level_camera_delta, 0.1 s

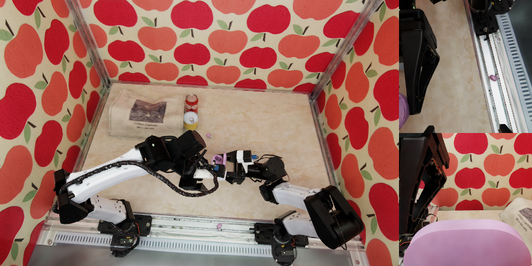R 85 758 352, -99 -11 11, 12 -2 99, 58. L 39 730 276, 60 79 -12, -22 2 -98, 50. Camera 974, 2 84 54, 100 -2 0

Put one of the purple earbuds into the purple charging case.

R503509500497499498487 L519550467503529478499
